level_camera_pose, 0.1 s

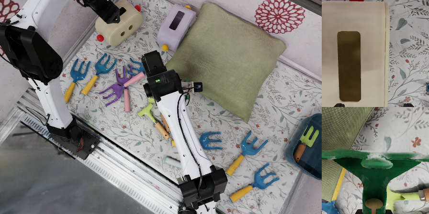R 35 630 191, 19 95 25, 8 24 -97, 18. L -191 598 492, 24 95 21, 69 -1 -73, 55. Camera 756, 0 98 20, 100 0 0
R509657298519595525508524403018 L452650373524595521569499427055

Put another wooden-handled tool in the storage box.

R513656297518595525511523403000 L452650373524595521569499427056
